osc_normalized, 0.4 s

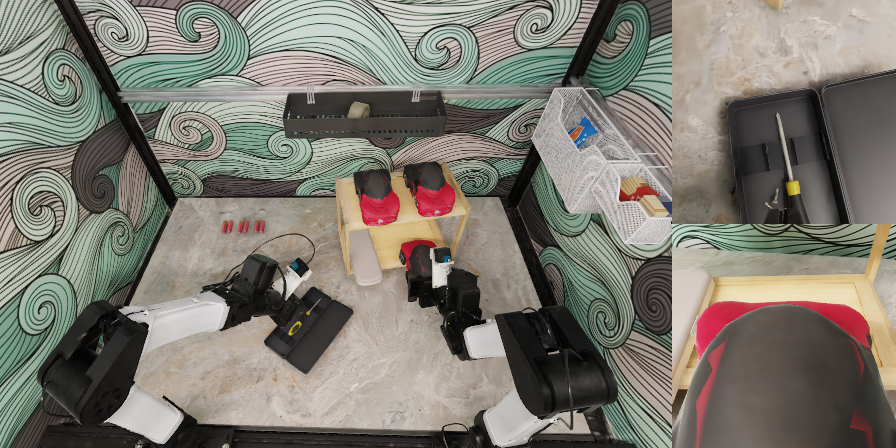R 380 -230 93, 90 21 -38, 21 -98 -4, 89. L 304 93 70, 41 -48 -77, -71 -70 6, 3. Camera -128 -43 859, 66 5 -75, 3 -100 -4

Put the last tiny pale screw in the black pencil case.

[0.212, 0.037, -0.089, -0.003, -0.002, 0.002, -0.50, 0.022, 0.014, -0.099, 0.080, 0.021, -0.014, 1.00]
